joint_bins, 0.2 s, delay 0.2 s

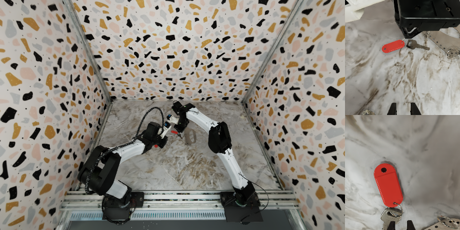R joints 35 145 133 -70 -4 -20, 419 1 36, 7 12 -99, 82 -57 -1, 12. L joints -29 85 42 -1 10 9, 328 96 93, 54 -48 -69, -66 -75 0, 15. Camera -144 77 874, 64 -3 -76, -1 -100 3

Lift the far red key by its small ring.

128 128 128 128 128 128 30 128 128 128 128 128 128 37
